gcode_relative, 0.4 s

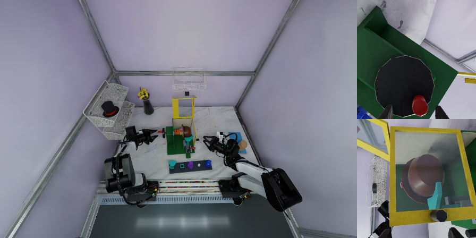R 268 -120 163, 62 77 -14, -5 -14 -99, 49. L 330 235 152, 54 -77 -34, 58 5 81, 39. Camera -126 80 892, 62 -2 -78, -2 -100 1

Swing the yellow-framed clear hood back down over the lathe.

T1 G91 G1 X-7.7 Y-10.8 Z15.4 A-3.4 B-1.6 C-0.8 S50.4
T2 G91 G1 X3.0 Y1.7 Z12.3 A5.2 B-9.1 C-4.9 S39.6
